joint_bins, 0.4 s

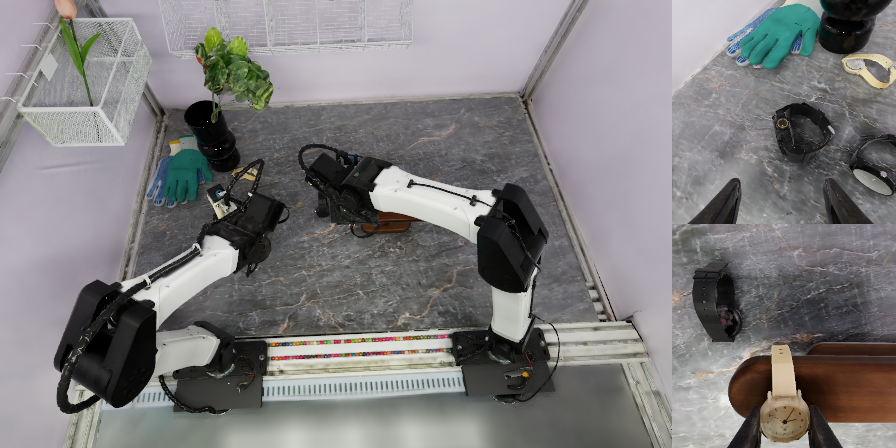R joints 52 113 92 -57 17 50, 300 1 103, 36 -1 -93, 0 -100 1, 32. L joints -29 73 36 -28 -47 -50, 281 287 98, 59 50 -63, 57 -82 -12, 56. Camera -110 40 841, 46 0 -89, -4 -100 -2

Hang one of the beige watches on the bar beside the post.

119 112 107 136 126 119 77 129 128 128 128 129 127 159
